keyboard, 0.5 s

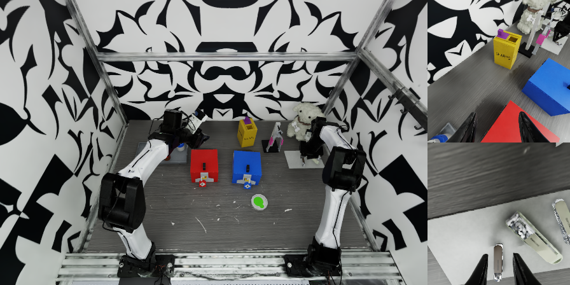R 478 863 610, 2 99 11, 98 0 -19, 26. L -38 670 588, 64 53 55, 65 0 -76, 46. Camera 892, 1 78 63, 100 -1 0

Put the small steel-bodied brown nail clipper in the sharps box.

R> f1 x1
